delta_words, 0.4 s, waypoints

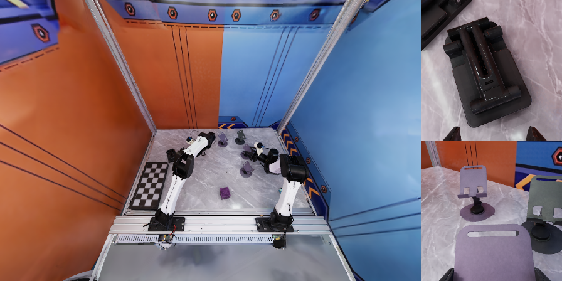R 289 810 586, -71 14 69, 70 5 71, 59. L -131 830 591, -58 77 26, 46 4 89, 53. Camera 885, 0 76 64, 100 0 0

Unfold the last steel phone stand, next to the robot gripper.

R right 0 tipaway 0 close 16 L left 9 up 10 away 8 tipaway 3 ccw 1 tipleft 3 open 1
